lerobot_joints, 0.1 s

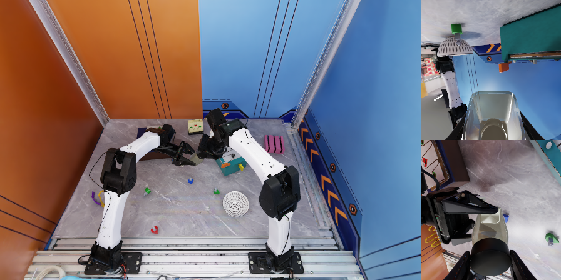R joints 30 111 108 -62 -18 47, 373 -29 201, 20 47 -86, -18 -84 -51, 44. L joints -18 135 110 -61 76 -88, 390 11 134, -28 -92 -26, 95 -31 9, 45. Camera -134 -58 879, 65 0 -76, 0 -100 0
{"right_j1.pos": 30.2, "right_j2.pos": 110.8, "right_j3.pos": 108.0, "right_j4.pos": -62.1, "right_j5.pos": -18.5, "right_j6.pos": 47.4, "right_grip.pos": 47, "left_j1.pos": -17.9, "left_j2.pos": 134.9, "left_j3.pos": 109.9, "left_j4.pos": -61.2, "left_j5.pos": 75.6, "left_j6.pos": -88.4, "left_grip.pos": 49}

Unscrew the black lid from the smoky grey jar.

{"right_j1.pos": 30.1, "right_j2.pos": 110.8, "right_j3.pos": 108.0, "right_j4.pos": -62.2, "right_j5.pos": -18.4, "right_j6.pos": 47.4, "right_grip.pos": 30, "left_j1.pos": -17.9, "left_j2.pos": 134.9, "left_j3.pos": 109.9, "left_j4.pos": -61.2, "left_j5.pos": 75.6, "left_j6.pos": -88.4, "left_grip.pos": 38}
